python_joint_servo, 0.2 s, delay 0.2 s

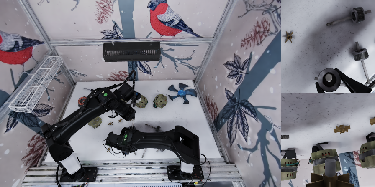R joints 75 101 71 -47 49 -96, 214 1 130, 75 -7 -65, 20 97 13, 44. L joints -50 100 109 -77 3 -8, 240 -1 258, 20 -30 -93, -68 -73 9, 33. Camera -121 -56 880, 64 0 -77, -2 -100 -1
right.servo_j([1.312, 1.761, 1.231, -0.827, 0.863, -1.678])
right.gripper.move(0.044)
left.servo_j([-0.865, 1.742, 1.902, -1.352, 0.057, -0.142])
left.gripper.move(0.033)

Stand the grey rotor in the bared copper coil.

right.servo_j([1.312, 1.761, 1.231, -0.832, 0.877, -1.682])
right.gripper.move(0.000)
left.servo_j([-0.869, 1.764, 1.892, -1.343, 0.064, -0.147])
left.gripper.move(0.032)
